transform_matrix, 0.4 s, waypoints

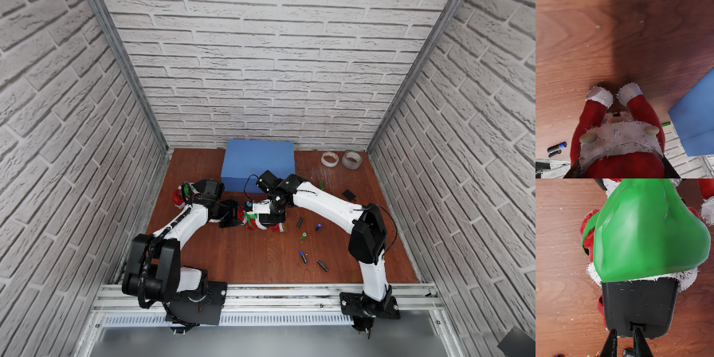R 266 67 119, 8 20 -98, 99 7 10, 14. L 269 189 92, 30 -54 -79, 95 13 27, 48. Camera -135 83 886, 61 1 -79, 7 -100 4
right matrix: -0.091 0.992 0.082 0.266 0.978 0.074 0.198 0.067 0.190 0.099 -0.977 0.119; gripper: 0.014
left matrix: 0.041 0.953 0.301 0.269 0.832 0.134 -0.538 0.189 -0.553 0.273 -0.787 0.092; gripper: 0.048

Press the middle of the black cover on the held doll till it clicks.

right matrix: -0.099 0.989 0.106 0.272 0.971 0.073 0.227 0.066 0.217 0.126 -0.968 0.131
left matrix: 0.023 0.954 0.298 0.267 0.832 0.147 -0.536 0.188 -0.555 0.260 -0.790 0.091; gripper: 0.037
